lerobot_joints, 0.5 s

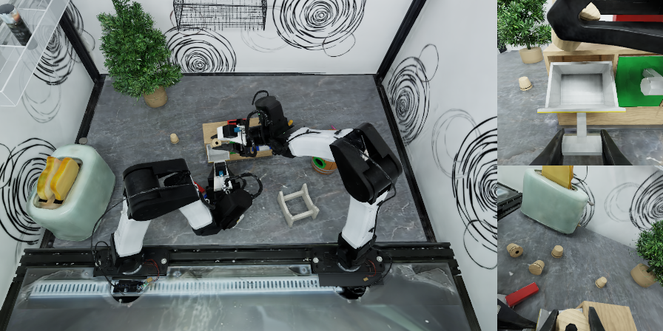R joints 34 105 59 17 -51 -46, 304 68 161, 2 95 -31, 92 10 37, 29. L joints -69 116 33 51 -73 -32, 275 63 61, 97 15 -19, 15 -99 2, 33. Camera -199 -8 881, 51 -2 -86, -2 -100 1
{"right_j1.pos": 34.2, "right_j2.pos": 104.9, "right_j3.pos": 59.3, "right_j4.pos": 16.7, "right_j5.pos": -50.5, "right_j6.pos": -46.1, "right_grip.pos": 30, "left_j1.pos": -69.3, "left_j2.pos": 116.3, "left_j3.pos": 32.5, "left_j4.pos": 50.9, "left_j5.pos": -73.0, "left_j6.pos": -31.7, "left_grip.pos": 35}

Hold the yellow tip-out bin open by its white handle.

{"right_j1.pos": 34.2, "right_j2.pos": 104.3, "right_j3.pos": 57.7, "right_j4.pos": 18.9, "right_j5.pos": -49.7, "right_j6.pos": -44.8, "right_grip.pos": 19, "left_j1.pos": -69.7, "left_j2.pos": 116.7, "left_j3.pos": 32.5, "left_j4.pos": 51.5, "left_j5.pos": -73.6, "left_j6.pos": -30.9, "left_grip.pos": 28}
